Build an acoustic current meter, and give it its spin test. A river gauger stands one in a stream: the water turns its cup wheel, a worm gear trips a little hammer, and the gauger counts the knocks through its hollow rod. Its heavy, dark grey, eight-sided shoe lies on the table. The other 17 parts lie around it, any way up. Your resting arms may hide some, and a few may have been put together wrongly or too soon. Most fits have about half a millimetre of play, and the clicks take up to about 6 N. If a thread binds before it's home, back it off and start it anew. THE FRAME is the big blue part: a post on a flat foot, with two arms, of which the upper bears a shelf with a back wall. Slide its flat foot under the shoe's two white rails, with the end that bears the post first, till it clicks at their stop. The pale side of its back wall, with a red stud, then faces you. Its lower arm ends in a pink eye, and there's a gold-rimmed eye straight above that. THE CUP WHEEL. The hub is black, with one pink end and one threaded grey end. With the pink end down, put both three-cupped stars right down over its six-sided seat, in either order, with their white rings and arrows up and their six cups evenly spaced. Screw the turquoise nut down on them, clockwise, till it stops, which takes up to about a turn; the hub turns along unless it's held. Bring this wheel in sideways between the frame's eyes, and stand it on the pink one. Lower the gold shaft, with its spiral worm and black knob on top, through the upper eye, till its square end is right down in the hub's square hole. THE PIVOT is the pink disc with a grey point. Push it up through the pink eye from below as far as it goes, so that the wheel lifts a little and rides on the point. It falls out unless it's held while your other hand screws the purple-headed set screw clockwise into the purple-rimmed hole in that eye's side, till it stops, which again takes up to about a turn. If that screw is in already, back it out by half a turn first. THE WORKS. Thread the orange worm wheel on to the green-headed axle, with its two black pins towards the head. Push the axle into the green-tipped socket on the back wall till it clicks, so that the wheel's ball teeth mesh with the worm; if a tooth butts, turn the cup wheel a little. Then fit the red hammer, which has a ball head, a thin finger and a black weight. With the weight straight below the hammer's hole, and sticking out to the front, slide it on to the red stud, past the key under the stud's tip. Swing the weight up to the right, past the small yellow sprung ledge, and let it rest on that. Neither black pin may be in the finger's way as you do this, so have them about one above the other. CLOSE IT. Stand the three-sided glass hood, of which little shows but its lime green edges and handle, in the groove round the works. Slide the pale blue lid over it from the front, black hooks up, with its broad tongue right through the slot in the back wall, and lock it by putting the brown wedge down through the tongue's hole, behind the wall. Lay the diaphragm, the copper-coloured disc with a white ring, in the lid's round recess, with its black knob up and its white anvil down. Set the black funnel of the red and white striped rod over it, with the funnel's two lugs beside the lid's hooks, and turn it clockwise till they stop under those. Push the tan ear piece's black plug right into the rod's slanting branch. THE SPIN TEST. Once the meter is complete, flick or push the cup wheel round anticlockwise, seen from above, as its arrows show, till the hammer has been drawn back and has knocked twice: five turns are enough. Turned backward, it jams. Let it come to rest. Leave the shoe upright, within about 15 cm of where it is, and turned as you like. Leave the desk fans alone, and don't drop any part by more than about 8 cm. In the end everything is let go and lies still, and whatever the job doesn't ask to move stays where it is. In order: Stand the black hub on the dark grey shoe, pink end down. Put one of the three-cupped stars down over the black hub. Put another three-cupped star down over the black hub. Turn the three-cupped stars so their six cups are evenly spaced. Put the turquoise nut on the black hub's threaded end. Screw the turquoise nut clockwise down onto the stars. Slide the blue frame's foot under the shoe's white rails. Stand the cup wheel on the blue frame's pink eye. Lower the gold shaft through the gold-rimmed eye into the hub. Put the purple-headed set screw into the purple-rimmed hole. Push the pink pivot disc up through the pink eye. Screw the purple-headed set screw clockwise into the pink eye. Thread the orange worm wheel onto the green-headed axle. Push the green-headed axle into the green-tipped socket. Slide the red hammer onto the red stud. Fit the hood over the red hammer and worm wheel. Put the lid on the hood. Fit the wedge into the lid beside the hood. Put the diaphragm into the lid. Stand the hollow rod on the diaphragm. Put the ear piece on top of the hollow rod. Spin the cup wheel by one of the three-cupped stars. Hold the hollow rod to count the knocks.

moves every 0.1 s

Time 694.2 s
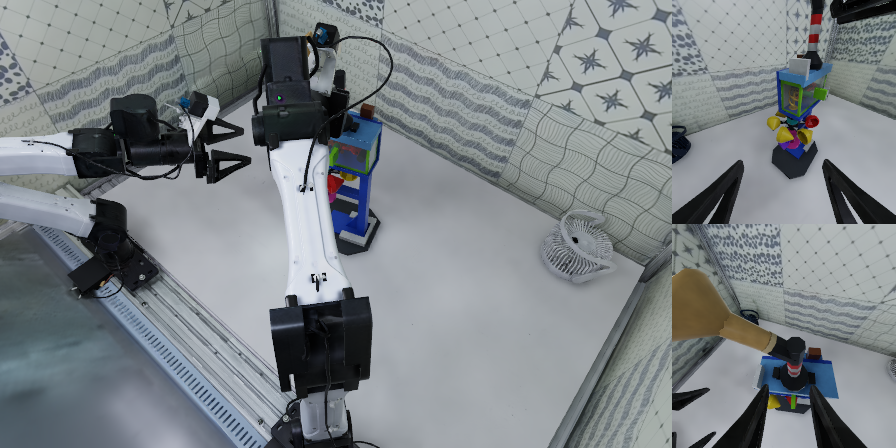C552 R501616410528547584594504466039 L462651417594517529529500404080

R507509505496505499500
R505512500496504499500
R505511500497504499500
R504510501497504499500
R504510501498504499500
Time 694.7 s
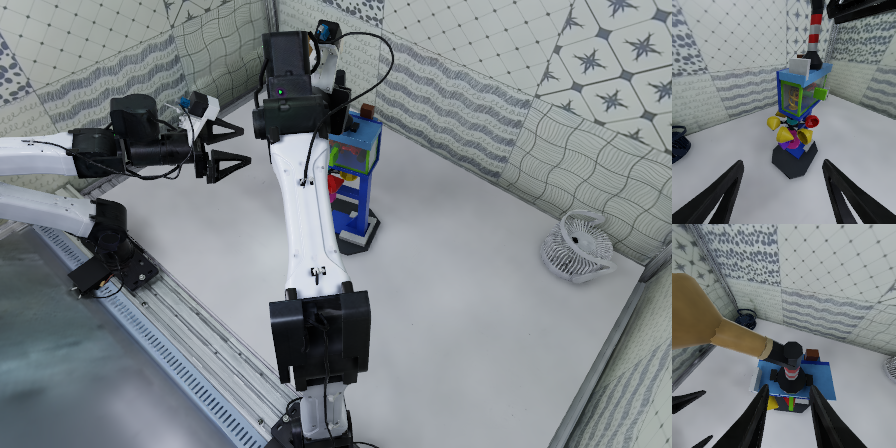C552 R502617410530548582594503465039 L462651417594517529529500404080

R503509502498503500500
R502508502
R500508502
R500506501
R500505500
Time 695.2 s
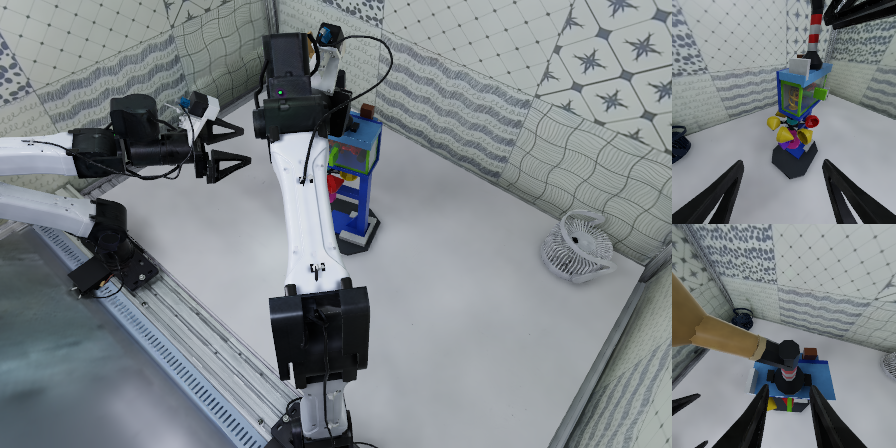C552 R503618410532549581593502462039 L462651417594517529529500404080

R500503500
hold
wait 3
R499498503
R498498506502498500500
R500501510
